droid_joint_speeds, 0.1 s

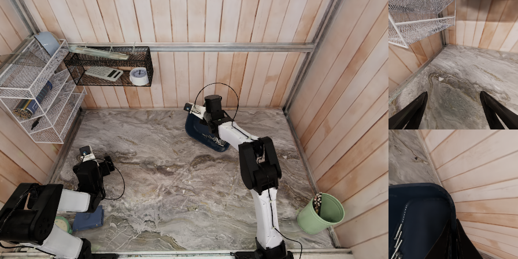R joints 19 127 97 1 7 -61, 603 -122 151, 86 16 -48, 51 -35 79, 5. L joints -2 91 18 52 -23 -7, 372 349 92, 88 34 -32, 36 -93 -1, 86. Camera -123 -61 883, 64 -1 -77, -1 -100 0

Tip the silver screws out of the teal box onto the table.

[0.01, -0.03, -0.58, 1.10, 0.12, -0.60, 1.00, 0.00, 0.00, 0.00, 0.00, 0.00, 0.00, 0.00]
